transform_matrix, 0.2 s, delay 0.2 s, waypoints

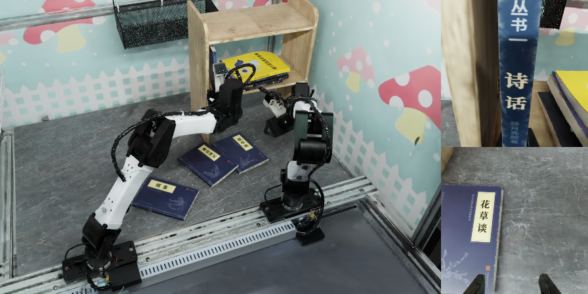R 263 -354 117, 64 17 -75, 26 -97 0, 45. L 389 -185 267, 100 -4 -2, -4 -100 7, 10. Camera -726 236 1018, 70 -28 -66, -36 -93 1
right matrix: 0.722 0.261 0.641 0.263 0.193 -0.965 0.175 -0.354 0.665 -0.002 -0.747 0.117; gripper: 0.045
left matrix: 0.019 -0.041 0.999 0.389 0.068 -0.997 -0.042 -0.185 0.998 0.069 -0.016 0.267; gripper: 0.010

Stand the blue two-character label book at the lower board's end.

right matrix: 0.725 0.259 0.638 0.263 0.191 -0.966 0.176 -0.354 0.662 -0.006 -0.750 0.117; gripper: 0.046
left matrix: 0.011 -0.024 1.000 0.400 0.097 -0.995 -0.025 -0.184 0.995 0.097 -0.008 0.273; gripper: 0.000
